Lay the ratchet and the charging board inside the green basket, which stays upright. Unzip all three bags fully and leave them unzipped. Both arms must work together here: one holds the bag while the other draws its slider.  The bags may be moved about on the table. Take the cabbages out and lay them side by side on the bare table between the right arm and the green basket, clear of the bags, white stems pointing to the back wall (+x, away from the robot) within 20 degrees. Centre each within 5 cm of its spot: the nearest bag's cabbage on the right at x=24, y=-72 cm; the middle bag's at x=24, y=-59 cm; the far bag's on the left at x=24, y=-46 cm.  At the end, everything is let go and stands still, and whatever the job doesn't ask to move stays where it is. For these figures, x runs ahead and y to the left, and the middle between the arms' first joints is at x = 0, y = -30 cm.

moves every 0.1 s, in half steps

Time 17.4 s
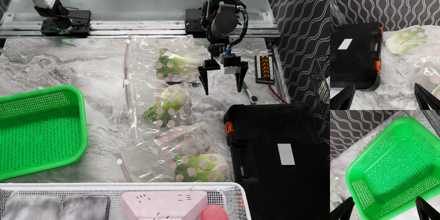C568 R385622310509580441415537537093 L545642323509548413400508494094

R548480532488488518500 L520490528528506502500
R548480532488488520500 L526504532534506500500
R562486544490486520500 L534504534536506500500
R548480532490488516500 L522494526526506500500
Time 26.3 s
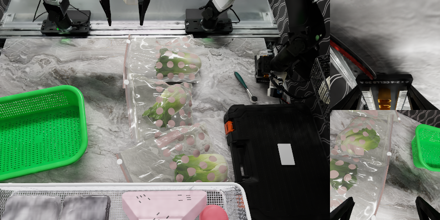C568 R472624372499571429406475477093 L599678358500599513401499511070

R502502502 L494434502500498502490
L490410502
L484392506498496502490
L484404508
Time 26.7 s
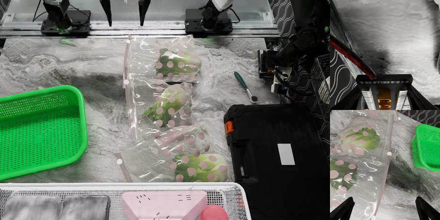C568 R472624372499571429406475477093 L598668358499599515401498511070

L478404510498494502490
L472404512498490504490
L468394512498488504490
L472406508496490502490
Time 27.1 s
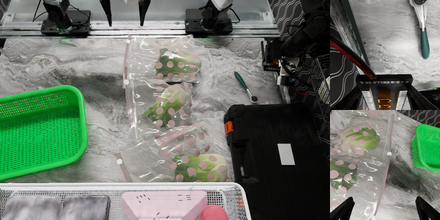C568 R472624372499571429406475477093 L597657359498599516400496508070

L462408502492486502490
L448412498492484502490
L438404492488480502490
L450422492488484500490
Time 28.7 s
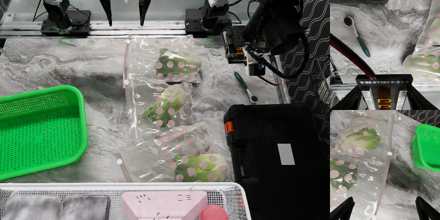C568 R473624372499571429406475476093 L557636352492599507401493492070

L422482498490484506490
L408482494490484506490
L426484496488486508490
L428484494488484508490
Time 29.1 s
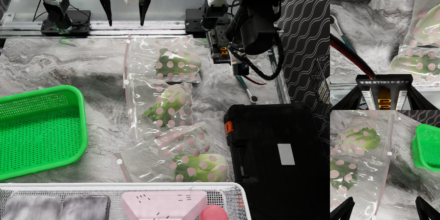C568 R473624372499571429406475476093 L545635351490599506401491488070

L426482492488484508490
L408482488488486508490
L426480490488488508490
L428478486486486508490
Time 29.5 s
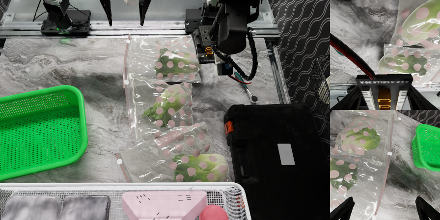C568 R473624372499571429406475476093 L534635351489599506402489485070

L422478482486484508490
L408476480484486510490
L426478480486488510490
L426482480488486510490
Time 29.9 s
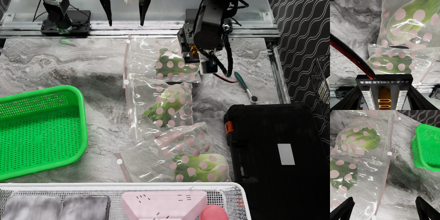C568 R473624372499571429406475476093 L523634351487599502402488484070

L420484478490484510490
L404482478488486510490
L424482482488488510490
L426482480488486510490
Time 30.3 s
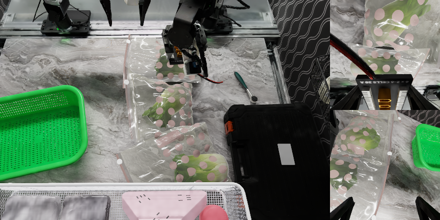C568 R472624372499571429406475476093 L511633349485599500403486480070

L422480482490486510490
L406480478488486512490
L424482484490490510490
L426482482490488510490
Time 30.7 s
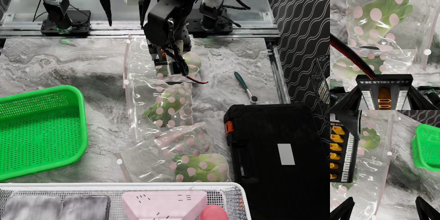C568 R472624372499571429406475476093 L499633348483599498404483478070

L420480480490488510490
L410480480490490510490
L402484480492492508490
L406484476492492508490
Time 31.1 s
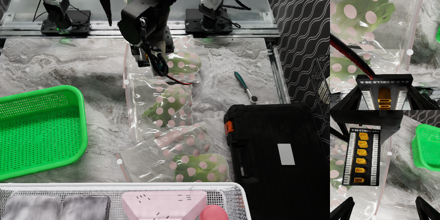C568 R472624372499571429406475476093 L488632346481598498405481476070

L416484474492492506490
L446486484492494506490
L474484492494494504490
R502516484 L492484498494494504490
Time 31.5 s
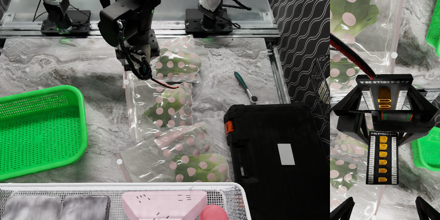C568 R472624372499571429406475476093 L478632343480598496405480475070

R502528470 L494482496494496504490
R502534462 L494484496494496504490
R506526462 L494484496494498504490
R512520470 L494484496494498504490
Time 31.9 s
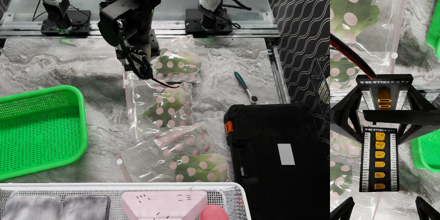C568 R471629368497570429406473477093 L478632343480598496406480474070

R514516476 L494486498494500504490
R512516478 L494488498
R510514478 L496488500
R510512480 L498488500
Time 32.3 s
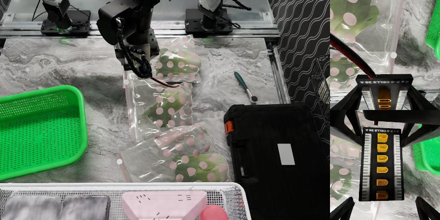C568 R472632366498570429406474477093 L477632343480598495406480474070

R508512480 L498490498
R508514480 L500490498
R508512484 L500492500
R508506488 L500494500
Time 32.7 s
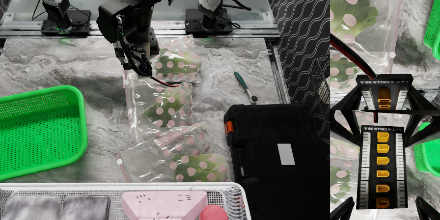C568 R472633364498570429406474477093 L477631343479598494406478474070

R508504492
R508504492
R506504494
R506504494
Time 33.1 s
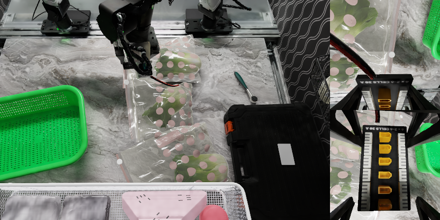C568 R472633363499570429406475476093 L477630343479597493406478474070

R504504494
R504504496
R502502498
hold
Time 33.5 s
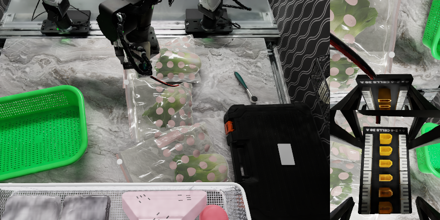C568 R473633363500571429406476476093 L477630343479597493406478474070

hold
hold
R500502500498502502460
R500502500498502502460
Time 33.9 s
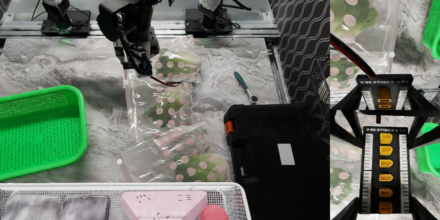C568 R473633363500571429406476476073 L477630343479597493406478474070

R500502500498502502460
R500502498498500502460
R500502498498502502460
R500502498498502502460
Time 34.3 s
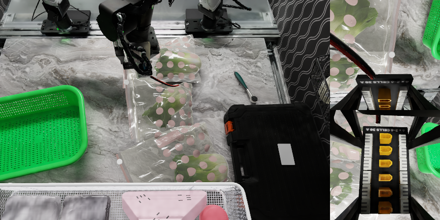C568 R473634363500571429406476476070 L477630343479597493406478475070

hold
hold
hold
L500502504
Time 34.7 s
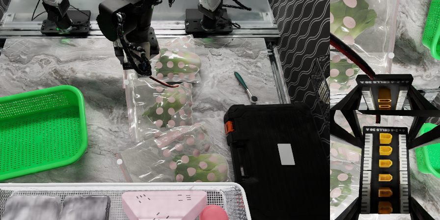C568 R473634362499570429406475477070 L477630342479597492406477476070

L500504504
L500504504
L502504504
L502504502
L502504502
hold
L500502502502496500524
L500502502502496500524
L500502500502498500521
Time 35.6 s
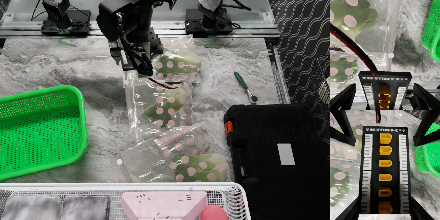C568 R472635362497571429407473477070 L477630342479597492407477472092

R502492500
R504488500498498492490 L500502500500506498500
R504488500498498492490 L500502500498506498500
R504488500498500492490
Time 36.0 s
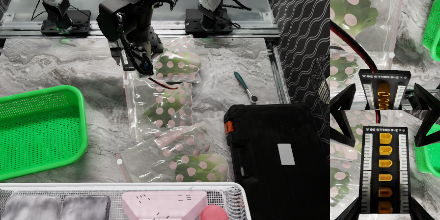C568 R472635362497570429407473477070 L477630342479597493407478472092

R500490500500500494490
R500492500 L506472502496504502500
L512444504494504506500
L512440504492502506500
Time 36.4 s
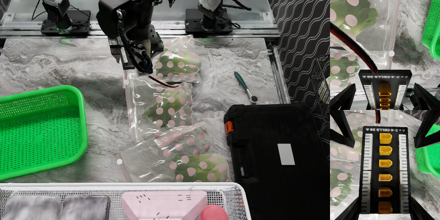C568 R473634362499570429406475477070 L478627343478597492406477474092

L534436506488498504500
L560442512484496500500
L562446512486494500500
R482506510500510496490 L580466510484492494490
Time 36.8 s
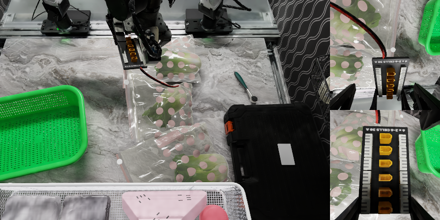C568 R473634362499571429406475477070 L483620345477597488407475475090

R462512522498522494490 L588492506482492488490
R444516530498532492490 L598514506482490484494
R454512524498526496490 L568504494482492488500
R456506502496526496490 L564496488478492490493
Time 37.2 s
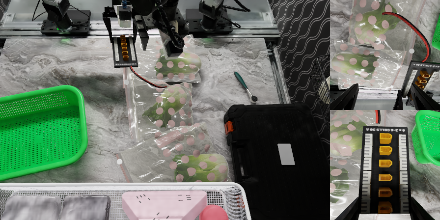C568 R468636366495572431403480487070 L496622349485598484406481473081

R454502482494528498490 L568498486476492490493
R446504472494532498490 L590508494476490486500
R454502476494526500490 L570498490478492490500
R452502470494528502490 L568494488476492490493
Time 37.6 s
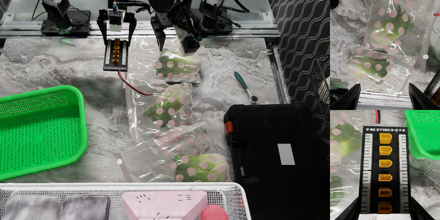C568 R463637363489572432401484499070 L507624350491597478406484471075

R450498464492528500490 L572500488476492490493
R444498454492534500490 L590510494478490486500
R454498464494526502490 L568500492480492488500
R456498466494526502490 L566496488478494488492
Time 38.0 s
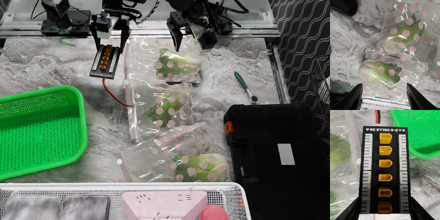C568 R458637358483572433401488512070 L517627352497596473406488468070

R456500464494526502490 L572502488476494486492
R452500456494532502490 L592510494476490484500
R460500464494526504490 L570500492480492486500
R464500464496526504490 L568496490478494486493
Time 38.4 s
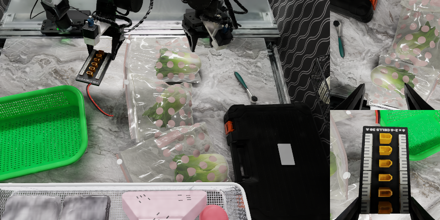C568 R452637352476573436404491526070 L529629353504594466407491465061

R464500460496526502490 L572500488478494486493
R458502454496532502490 L592510496478490482500
R464504464496526504490 L570500494480494486500
R466504466498524504490 L566502490478496486493
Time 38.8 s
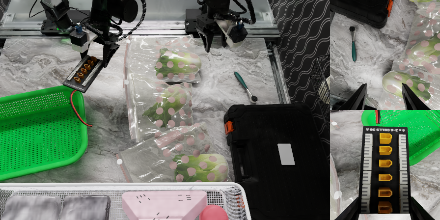C568 R447637346470573438408494539070 L540632355511592461407495463055

R464506464498526504490 L570508490478496486493
R458504456498532502490 L588518496478492484500
R452506450498536500490 L586524496478494484500
R452508454500534500490 L580528492478496484500
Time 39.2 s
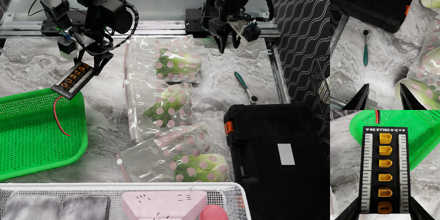C568 R441637339463573442415498552070 L553637357518589457409498458050

R454508456500534500490 L574536490480500486500
R456508458502534500490 L564544490482502488495
R456510458504534500490 L554550488482504492495
R456514460504532500490 L546554488482506494500
